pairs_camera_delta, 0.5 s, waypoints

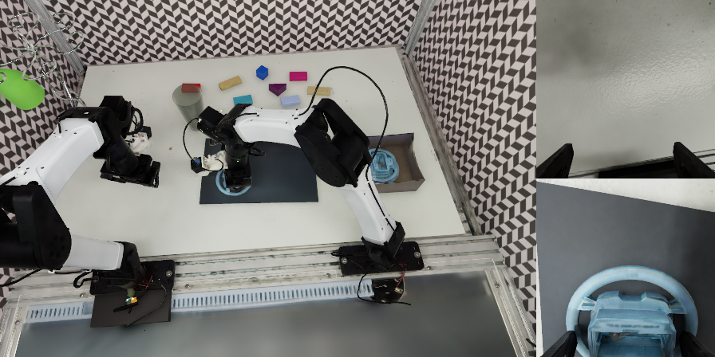R -92 -6 920, -12 49 86, -18 -87 47, 80. L -324 7 830, 2 47 88, 98 16 -11, 83. Camera 836, -2 -46 -89

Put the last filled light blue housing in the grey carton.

R: position x=+0 y=+0 z=+0 rotation rx=+0.0 ry=+0.0 rz=+0.0 grip=-14 | L: position x=+0 y=+0 z=+0 grip=+1
